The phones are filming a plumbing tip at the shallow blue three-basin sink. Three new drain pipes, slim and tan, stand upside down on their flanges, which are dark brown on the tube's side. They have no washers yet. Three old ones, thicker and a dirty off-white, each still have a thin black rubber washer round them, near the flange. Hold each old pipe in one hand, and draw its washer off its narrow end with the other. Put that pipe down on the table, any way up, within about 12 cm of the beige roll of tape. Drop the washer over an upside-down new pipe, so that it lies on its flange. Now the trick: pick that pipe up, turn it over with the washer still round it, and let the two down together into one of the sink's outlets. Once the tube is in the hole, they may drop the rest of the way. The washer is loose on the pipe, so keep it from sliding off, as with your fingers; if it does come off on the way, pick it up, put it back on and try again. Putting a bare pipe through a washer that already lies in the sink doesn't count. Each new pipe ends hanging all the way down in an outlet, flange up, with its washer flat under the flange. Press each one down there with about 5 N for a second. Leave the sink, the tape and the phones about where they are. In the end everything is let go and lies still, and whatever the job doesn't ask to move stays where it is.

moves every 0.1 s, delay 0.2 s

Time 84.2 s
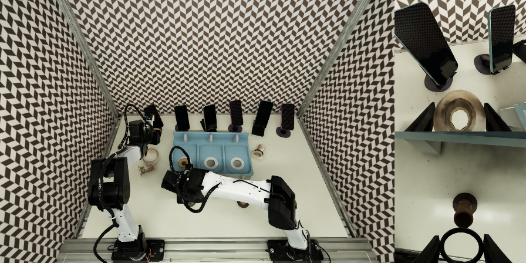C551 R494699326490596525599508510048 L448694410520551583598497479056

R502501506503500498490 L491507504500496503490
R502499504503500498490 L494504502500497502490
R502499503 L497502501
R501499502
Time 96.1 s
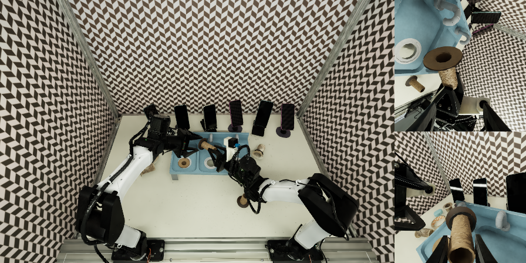C551 R518673369434502575572529563028 L505664368585545529527417549054

R501482498506499505490 L500502501
R501485498505500504490
R501489499503500503490
R501494499
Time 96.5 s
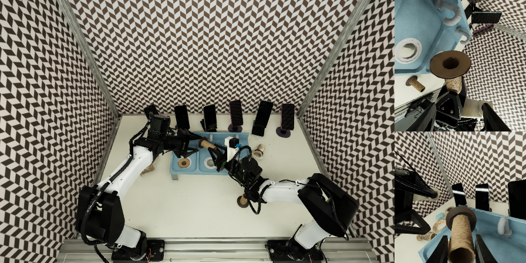C551 R518669369433495574571527565028 L505664368585545529527417549054

R501496500
R500498500
hold
hold
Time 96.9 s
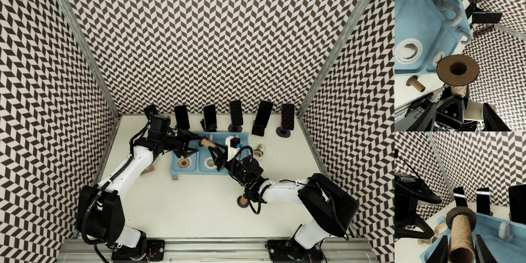C551 R518668369433493574570527566028 L505665368585545528527418550054

L505504503
L511509506
L516512508
L517511509
L514508510501498500500
L510504511502497500500
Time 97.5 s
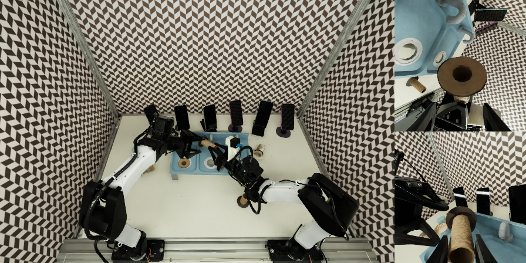C551 R518668369433493574570527566028 L510668368586545525529418550054

L508503511502497500500
L507502511502497500500
L506502510502497500500
L506501509502497500500
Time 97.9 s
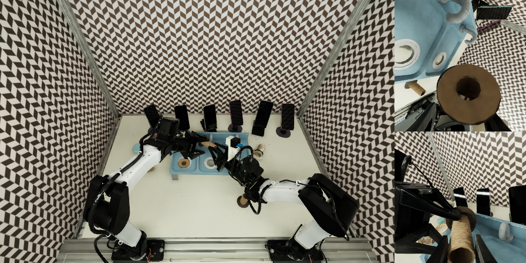C551 R518667369433493574570527566028 L513670369586545524529418550054

L507499509502497500500
L505498508502496500500
L503498508502496500500
L501496508502496500500
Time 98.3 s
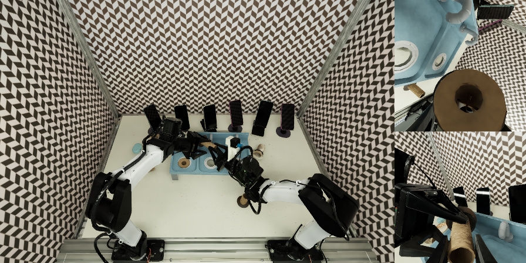C551 R518668369433494574570527566028 L515672370586545524529418550054

L500496508502496500500
L499497507502497500500
L500497507502497500500
L500497506502497500500
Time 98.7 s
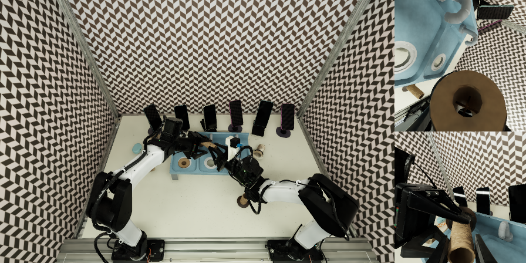C551 R518668369433494574570527566028 L515672371586545525529418550054

L500498504
L500499502
hold
hold
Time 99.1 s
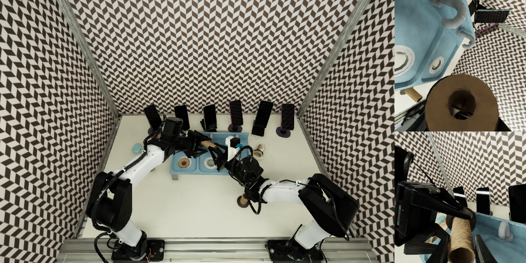C551 R518668369433494574570527566028 L515671372585545527527418549054

hold
hold
L500500499499501500460
L500500499499501500460
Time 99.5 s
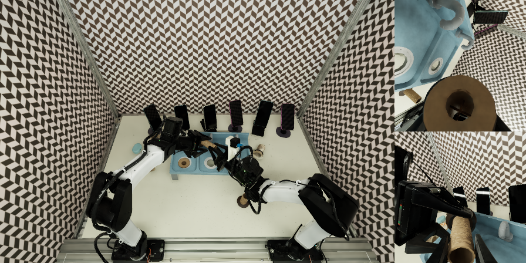C551 R518668369433494574570527566028 L515671372585545528527417549054

L500500499499501500474
L499500499500500500483
L499500499500500500483
L499500499500500500483
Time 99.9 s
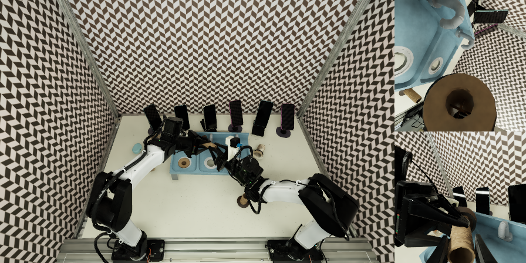C551 R518668369434494575571527565028 L515671372585544528527417549027

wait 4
R500499499501500500535
R500499499501500500535
R500499500501500500525
R501501500
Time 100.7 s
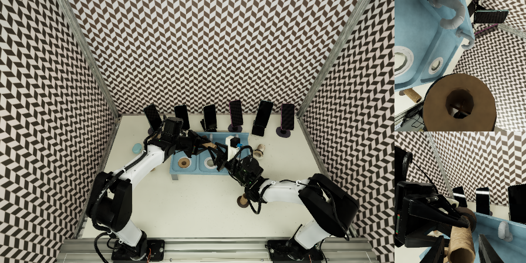C551 R518667369434493575571527565061 L515672372585545527527418550027

L500498501
R500502500 L500498501
R503502496 L500498500
R507502493 L500498500
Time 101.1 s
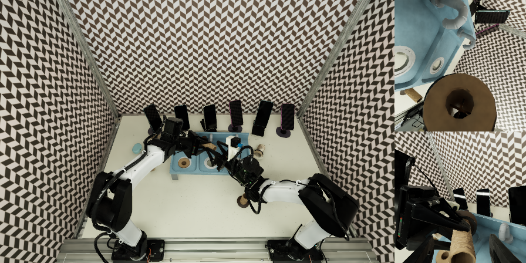C551 R518667369434492574570527566062 L515672372585545527527418550027

R517501486498501499500 L500498500
R526503481495502498500 L500498500
R528505490490504496500 L501498500
R527509502484506494500 L501498500502501501490
R526516513478509491500 L501500500506502503490
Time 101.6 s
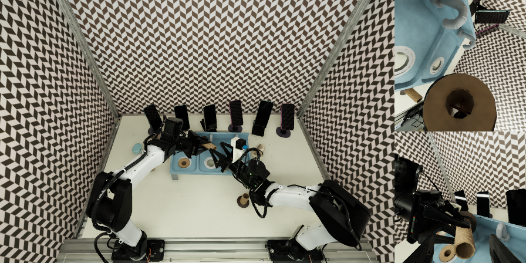C551 R523662364434490575570528566062 L515672372585545527527418550027

R525520517473510490500 L501502500511503505490
R526520517472511490500 L502504500517504508490
R530523517471512490500 L502506499522505511490
R528534520470512488500 L503507499525505512490
